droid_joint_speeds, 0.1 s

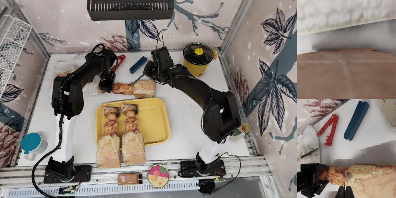R joints 27 101 80 -23 -3 49, 436 -69 183, 61 40 -68, -14 -80 -59, 1. L joints -19 136 115 -64 0 -101, 452 144 30, 8 -1 -100, 99 -14 8, 52. Camera -129 -45 883, 50 -3 -86, -4 -100 1

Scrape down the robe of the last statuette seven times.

[0.10, 0.13, 0.24, -0.07, 0.08, 0.06, 1.00, 0.00, 0.00, 0.00, 0.00, 0.00, 0.00, 0.88]
